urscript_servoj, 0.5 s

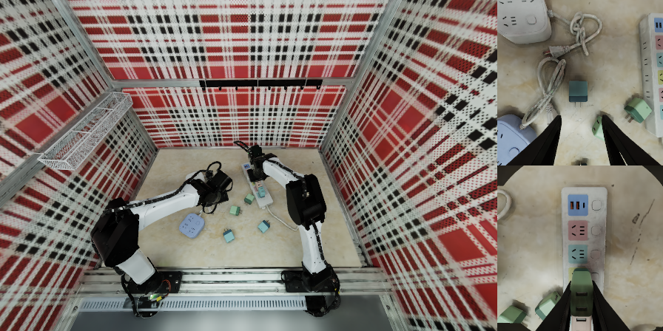R joints 24 123 99 -44 2 3, 458 -106 72, 34 12 -93, 34 -94 0, 25. L joints -41 101 71 -39 -18 -56, 332 83 91, 45 2 -89, 27 -95 12, 58. Camera -53 -67 796, 64 0 -77, -1 -100 -1
servoj([0.4239, 2.1548, 1.7194, -0.7755, 0.0304, 0.0588]) # right
rq_move(187) # right
servoj([-0.7164, 1.7681, 1.2321, -0.6829, -0.3080, -0.9764]) # left
rq_move(101) # left

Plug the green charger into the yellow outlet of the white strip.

servoj([0.4265, 2.1681, 1.7333, -0.7931, 0.0377, 0.0610]) # right
rq_move(255) # right
rq_move(100) # left
